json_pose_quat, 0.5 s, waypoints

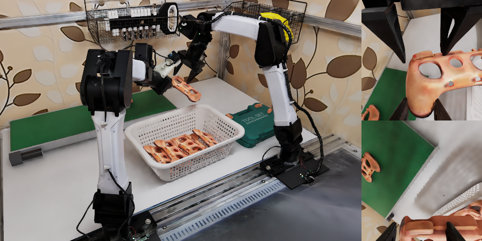R 416 -123 207, 24 36 -90, -81 -44 -39, 58. L 395 -47 207, 45 -74 -49, -88 -28 -39, 28. Camera -474 383 634, 74 -42 -52, -49 -87 -1
{"right": {"position": [0.416, -0.123, 0.207], "rotation": [0.223, -0.848, 0.480, -0.015], "gripper": 0.058}, "left": {"position": [0.395, -0.047, 0.207], "rotation": [0.140, 0.637, -0.584, 0.484], "gripper": 0.028}}

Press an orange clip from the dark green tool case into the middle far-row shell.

{"right": {"position": [0.415, -0.145, 0.217], "rotation": [0.213, -0.843, 0.494, -0.015]}, "left": {"position": [0.393, -0.046, 0.207], "gripper": 0.000}}
